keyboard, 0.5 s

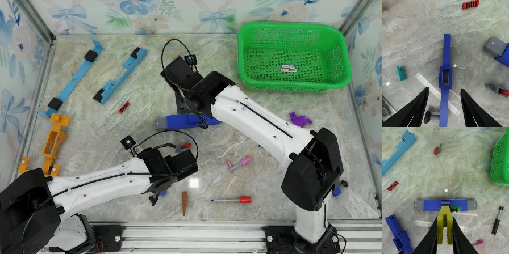R 1 684 377, -6 88 47, 99 0 13, 22. L -142 773 196, -32 86 38, 78 2 62, 59. Camera 844, -1 92 39, 100 1 0

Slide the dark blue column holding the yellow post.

R> a1 x22 L> x1
